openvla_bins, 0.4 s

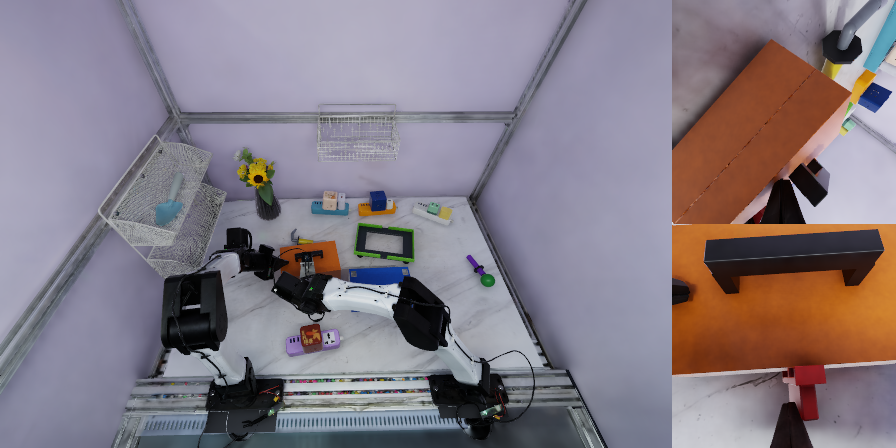R -85 195 890, -8 -3 100, 99 -9 8, 0. L -174 128 925, 65 10 75, 22 -97 -5, 0. Camera 874, 0 -64 -77

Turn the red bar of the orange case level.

128 129 129 128 128 128 0 128 128 128 128 128 128 0
